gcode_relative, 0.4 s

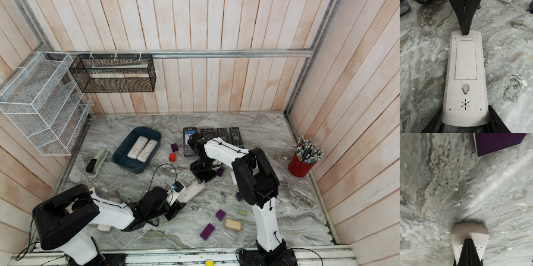R 304 -71 34, -12 17 -98, -76 -64 -1, 0. L 228 17 13, 50 -60 -63, -77 -64 1, 48. Camera -138 -68 891, 64 -1 -77, -2 -100 -1

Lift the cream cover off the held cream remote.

T1 G91 G1 X-5.3 Y6.2 Z0.1 A0.6 B0.9 C0.5 S0.0
T2 G91 G1 X0.0 Y0.0 Z0.0 A0.0 B0.0 C0.0 S41.5
